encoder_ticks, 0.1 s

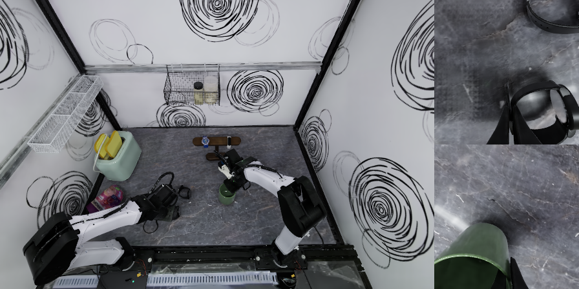R joints 29 95 63 -45 -2 -7, 288 -130 70, 18 14 -97, 61 -80 0, 6. L joints -44 71 30 -33 -11 -32, 185 173 26, 32 -5 -95, -18 -98 -1, 5. Camera -137 -53 882, 65 -1 -76, -2 -100 0
2383,3125,2759,1539,2022,1965,6,1546,2859,2391,1672,1926,1685,5

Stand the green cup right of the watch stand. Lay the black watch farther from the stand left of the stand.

2307,3117,2857,1435,2012,1914,0,1620,2801,2498,1520,1946,1758,0
